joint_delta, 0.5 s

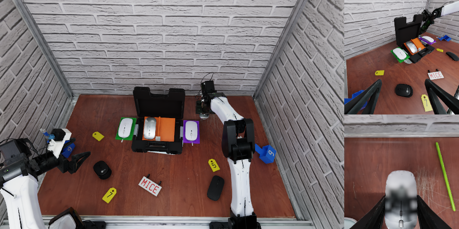R joints 9 135 116 -41 4 7, 578 -230 72, 50 0 -87, 0 -100 0, 56. L joints 36 51 48 -55 62 55, 239 293 244, 72 -57 -41, -62 -78 -1, 91. Camera -119 -43 881, 63 -1 -77, 0 -100 2

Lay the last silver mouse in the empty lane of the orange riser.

R505310313505505508493 L500500500500500500501
